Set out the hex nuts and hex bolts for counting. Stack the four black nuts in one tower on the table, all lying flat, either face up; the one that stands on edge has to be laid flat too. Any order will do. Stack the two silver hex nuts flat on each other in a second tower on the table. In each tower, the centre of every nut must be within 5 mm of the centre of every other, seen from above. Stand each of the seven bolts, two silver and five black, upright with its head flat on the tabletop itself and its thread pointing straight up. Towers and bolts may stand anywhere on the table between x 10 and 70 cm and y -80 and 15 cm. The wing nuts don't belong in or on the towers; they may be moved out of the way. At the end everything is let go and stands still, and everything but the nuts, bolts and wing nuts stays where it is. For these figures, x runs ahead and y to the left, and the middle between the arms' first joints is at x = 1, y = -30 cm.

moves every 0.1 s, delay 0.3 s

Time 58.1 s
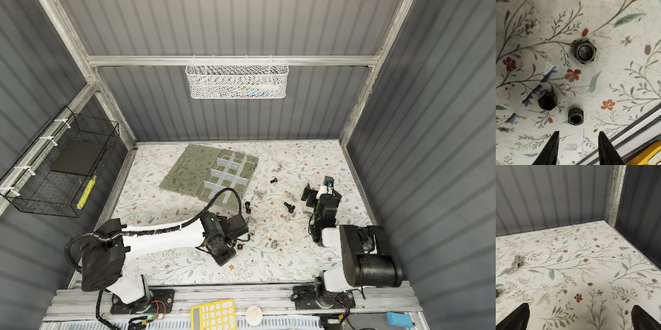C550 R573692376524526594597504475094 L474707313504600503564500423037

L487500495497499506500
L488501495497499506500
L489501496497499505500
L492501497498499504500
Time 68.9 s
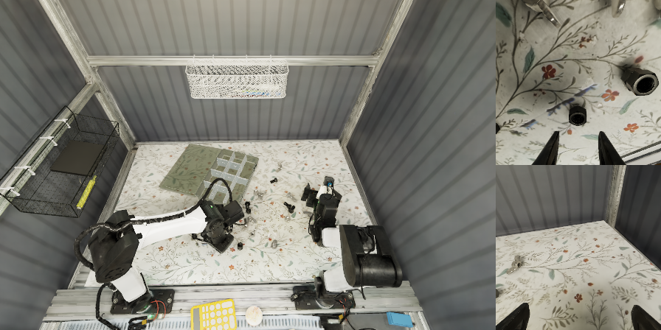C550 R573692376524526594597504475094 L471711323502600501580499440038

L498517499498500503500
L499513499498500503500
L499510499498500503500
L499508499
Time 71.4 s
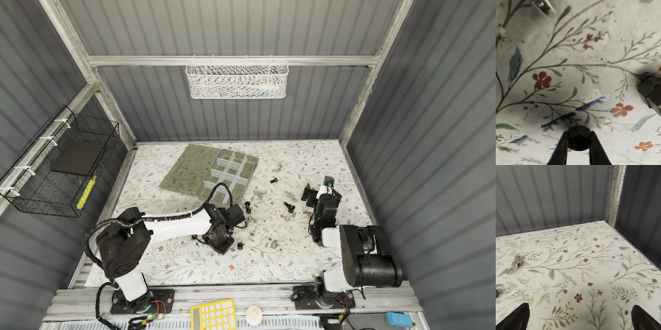C550 R573692376524526594597504475094 L470716323499600499580500440020

L545507499500538501490
L532517498499524502490
L514512498499512502490
L508503499500506500490
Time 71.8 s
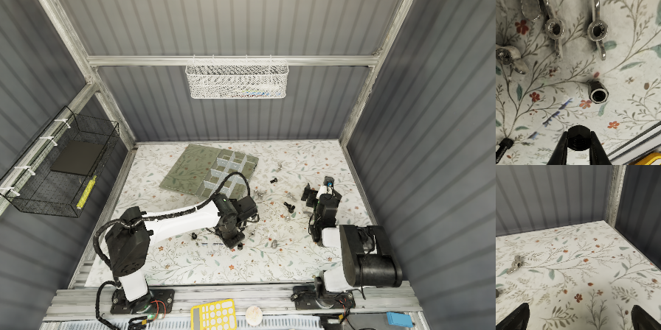C550 R573692376524526594597504475094 L483706325501600501559500419020

L506498499501505498490
L505497499501504498490
L504497498501503499490
L504497498
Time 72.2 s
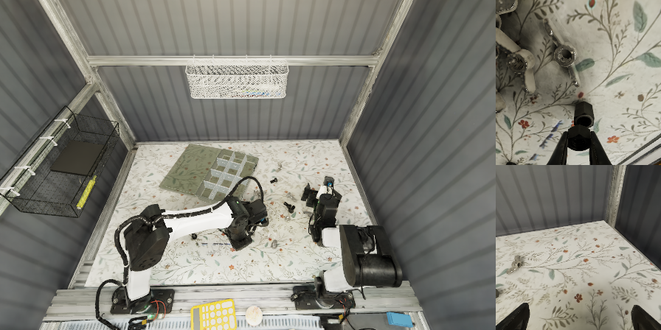C550 R573692376524526594597504475094 L487710325498600499548500413020

L504497498
L503497499
hold
hold
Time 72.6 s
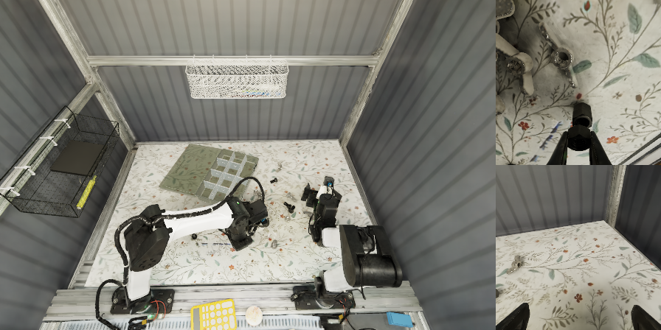C550 R573692376524526594597504475094 L488710324499600500547500412020

hold
L500502500
L500506499
L500508499
L499510499
L498510498
L496510498
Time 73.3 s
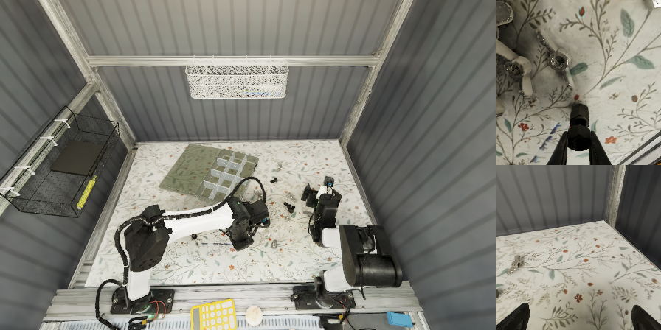C550 R573692376524526594597504475094 L489710324500600500546500411020

L495509497
L495509497
L495509497
L495509497
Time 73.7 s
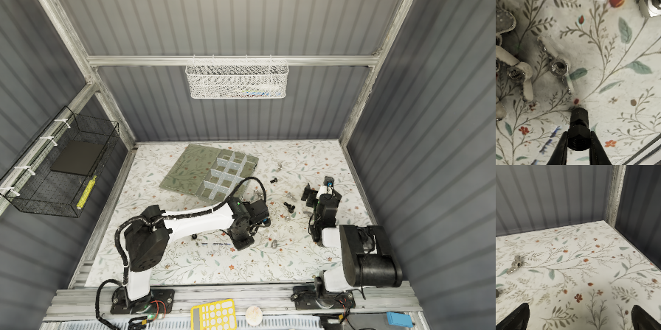C550 R573692376524526594597504475094 L490710325502600501546500411020

L495508497
L497506498
L499504499
hold
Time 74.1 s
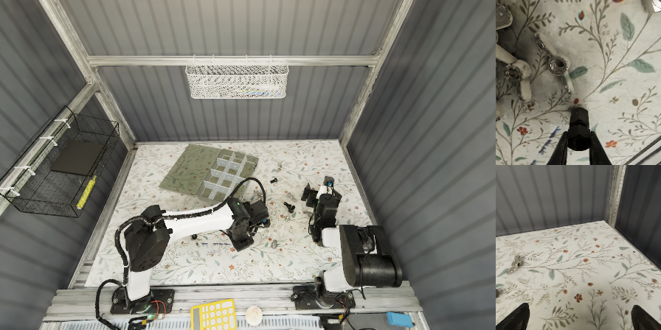C550 R573692376524526594597504475094 L489711324501600500546500411020

hold
hold
hold
L500500500500500500514
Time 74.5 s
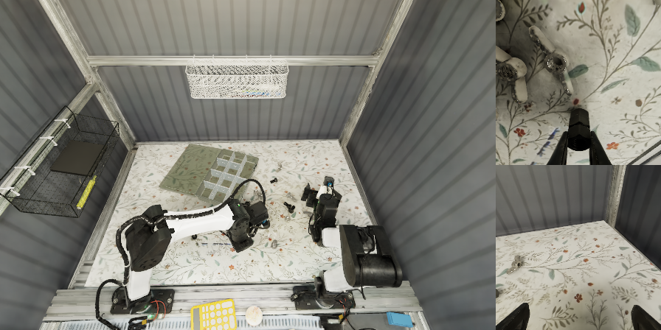C550 R573692376524526594597504475094 L489712324500600500546500411020

L500500500500500500514
L500500500500500500512
hold
hold
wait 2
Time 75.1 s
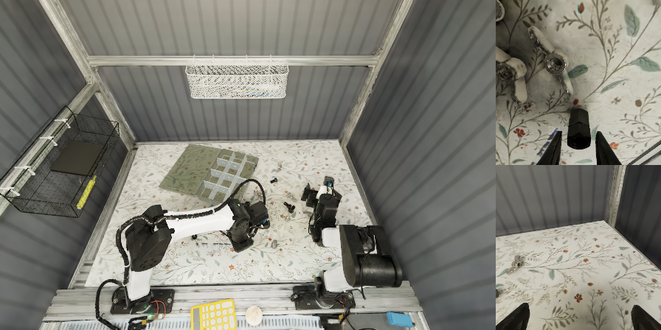C550 R573692376524526594597504475094 L489712324500600500546500411032

hold
L499488499
L498476499
L504465518510487497500
L512455538522474493500
L519456560533457484500
L523458573541447476500
L524463577542443469500
L522468576542443465500
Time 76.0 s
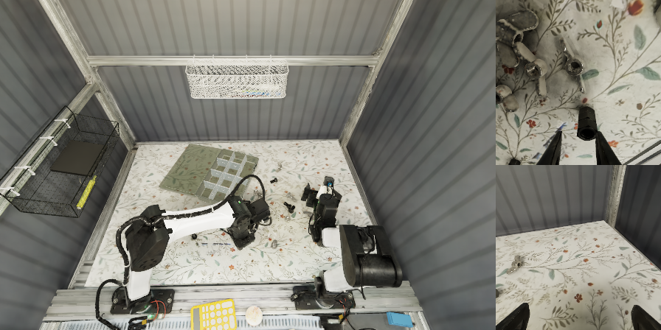C550 R573692376524526594597504475094 L490707329499600508556507417032

L518474569538447463500
L515477565535451463500
L506492545524466475500
L498509527513479489500
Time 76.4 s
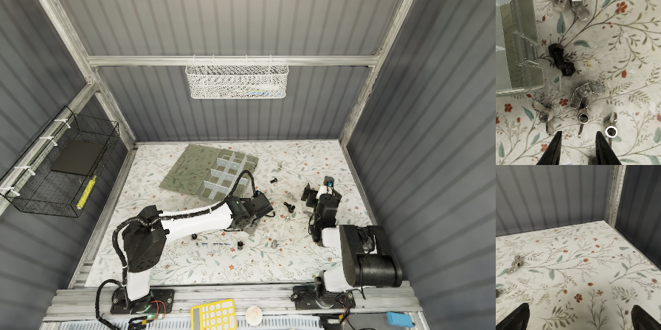C550 R573692376524526594597504475094 L496703347506589545590515458033

L494511515506488496500
L494504512504493498500
L496494512505494497500
L497491512505495497500
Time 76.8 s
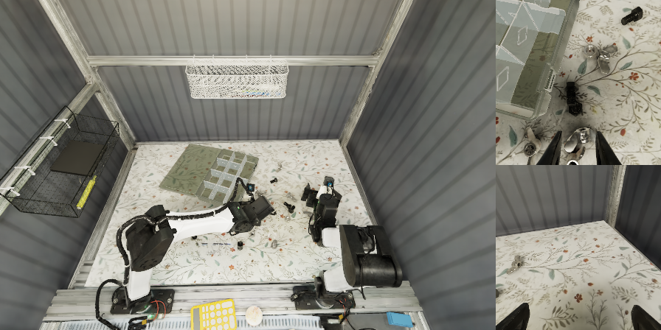C550 R573692376524526594597504475094 L498704356506578563599502488033

L497491512505496497500
L497491511505496498500
L497492509504497498500
L499494505503498499500
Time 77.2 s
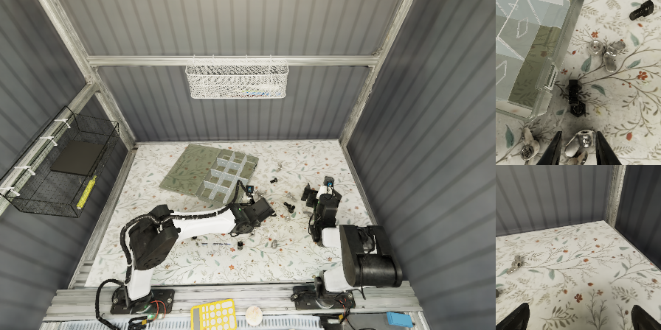C550 R573692376524526594597504475094 L497706356505578563599502490033

L500495502
L500496501
L500497500
L501497500
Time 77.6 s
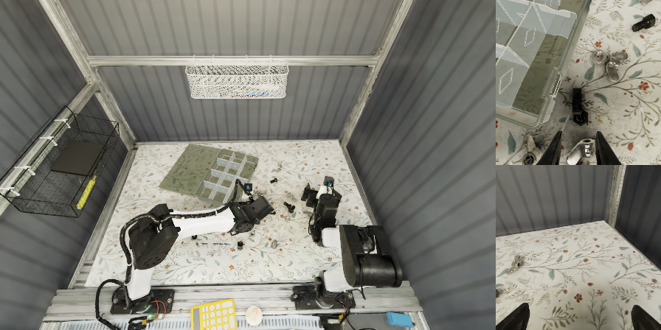C550 R573692376524526594597504475094 L497705359504575566600501493033

L501497500
L501497500
L501498500
L501498500
L501498500
L501498500
L501498500
L501498500
L503504506501499498500
L506510511502499496500
L505517515501499497500
L503526515
L501532510
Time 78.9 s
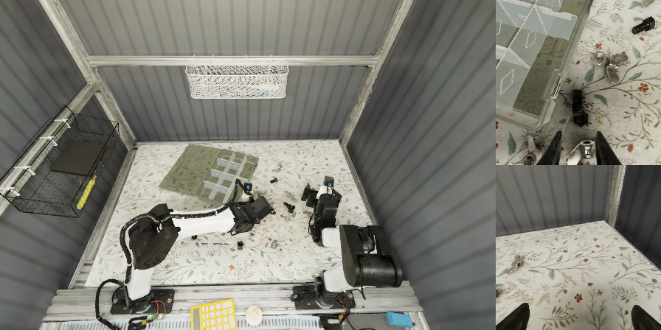C550 R573692376524526594597504475094 L497705359504575566600501493033

L500534506497501503500
L499531502497502504500
L498529501497502504500
L498526499496502504500
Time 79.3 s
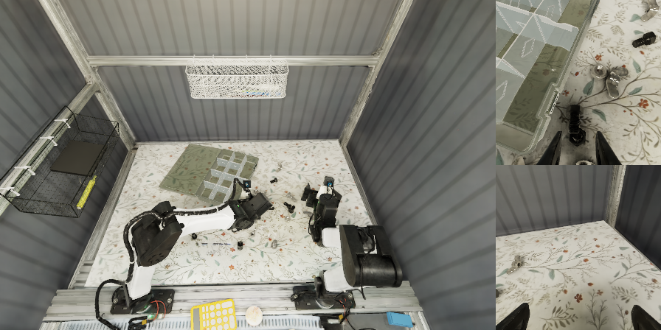C550 R573692376524526594597504475094 L497706364505573569600496497033

L498524498496502504500
L499522497496502504500
L499521497497502503500
L499520497497502503500
